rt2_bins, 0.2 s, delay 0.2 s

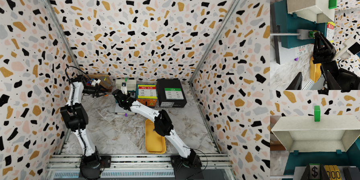R 482 128 166, 91 -1 -41, -3 -100 -3, 18. L 426 265 230, 23 -84 -50, 5 -50 86, 41. Camera -100 59 905, 63 -2 -78, -1 -100 2

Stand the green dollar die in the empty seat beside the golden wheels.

0 128 128 128 128 128 128 226 128 128 128 128 128 128 143
